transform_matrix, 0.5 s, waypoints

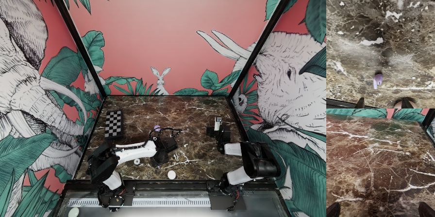R 375 -324 65, 88 -10 -47, -6 -99 10, 93. L 129 68 56, 1 -3 -100, 32 -95 3, 44. Camera -126 53 887, 63 -1 -77, 0 -100 0
right matrix: 0.479 -0.061 0.876 0.375 0.056 -0.993 -0.100 -0.324 0.876 0.097 -0.472 0.065; gripper: 0.093
left matrix: 0.947 0.322 0.005 0.129 0.322 -0.946 -0.028 0.068 -0.004 0.028 -1.000 0.056; gripper: 0.044

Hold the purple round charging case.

left matrix: 0.944 0.330 -0.003 0.128 0.330 -0.944 0.000 0.075 -0.003 -0.001 -1.000 0.054; gripper: 0.043
